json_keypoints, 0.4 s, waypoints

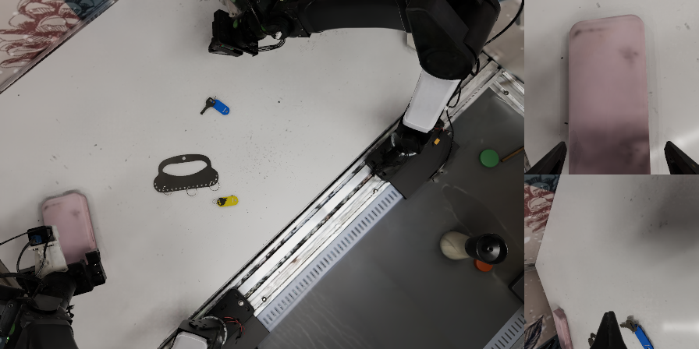R 437 -116 94, 51 46 -73, -43 -60 -68, 0. L 308 405 52, 48 -11 -87, -46 -87 -15, 93. Camera 86 73 770, 11 -11 -99, -69 -73 0
{"right": {"points": [375.8, -171.0, 181.6, 441.0, -109.7, 101.1, 432.5, -121.6, 87.6]}, "left": {"points": [249.8, 418.6, 156.1, 281.7, 356.1, 43.7, 333.8, 454.6, 60.0]}}

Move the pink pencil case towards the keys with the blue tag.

{"left": {"points": [249.0, 419.9, 137.9, 282.9, 358.4, 25.5, 333.7, 457.3, 43.0]}}
